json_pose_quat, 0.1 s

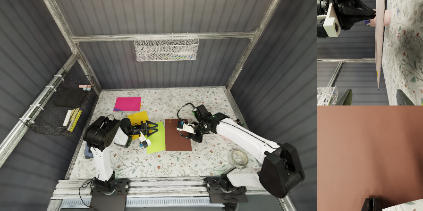R 235 -137 117, 10 38 -92, 96 -29 -1, 6. L 298 56 114, 11 -99 -3, -2 3 -100, 56. Camera -79 23 821, 62 2 -79, -1 -100 -3
{"right": {"position": [0.235, -0.137, 0.117], "rotation": [0.124, -0.789, -0.581, -0.156], "gripper": 0.006}, "left": {"position": [0.298, 0.056, 0.114], "rotation": [0.031, -0.046, 0.715, -0.696], "gripper": 0.056}}

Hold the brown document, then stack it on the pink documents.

{"right": {"position": [0.236, -0.135, 0.121], "rotation": [0.124, -0.787, -0.583, -0.160], "gripper": 0.002}, "left": {"position": [0.289, 0.030, 0.107], "rotation": [-0.003, -0.010, 0.710, -0.704]}}
